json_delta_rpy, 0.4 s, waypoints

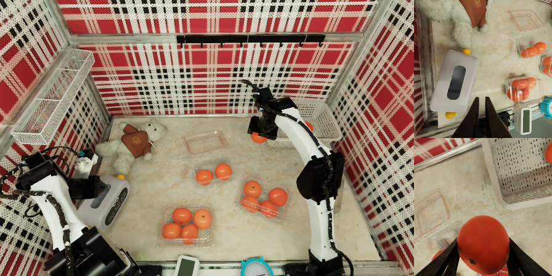R 488 -169 173, 35 -1 -94, -27 -96 -9, 65. L 230 402 210, 44 -27 -86, -6 -96 27, 12. Camera -120 55 890, 64 0 -77, -1 -100 0

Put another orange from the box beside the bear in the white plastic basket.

{"right": {"position": {"x": 51.5, "y": -160.7, "z": 30.8}, "rotation": {"roll": -11.7, "pitch": -8.0, "yaw": -1.2}, "grip": 0.44}, "left": {"position": {"x": -0.1, "y": -0.1, "z": 0.0}, "rotation": {"roll": -0.1, "pitch": 0.1, "yaw": 0.0}, "grip": 0.12}}
